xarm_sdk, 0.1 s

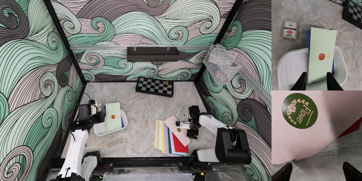R 207 -342 24, 7 -15 -99, 93 -34 12, 90. L 262 289 168, 66 -20 -73, 5 -95 31, 36. Camera -151 66 890, 66 -1 -75, -1 -100 0
right.set_servo_cartesian([206.8, -342.0, 24.5, 173.2, 6.9, 68.9])
right.set_gripper_position(840)
left.set_servo_cartesian([262.0, 288.8, 167.9, 156.7, -37.8, 17.9])
left.set_gripper_position(337)

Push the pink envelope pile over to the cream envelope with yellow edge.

right.set_servo_cartesian([184.8, -314.0, 8.6, 180.0, 5.6, 69.6])
right.set_gripper_position(848)
left.set_gripper_position(341)
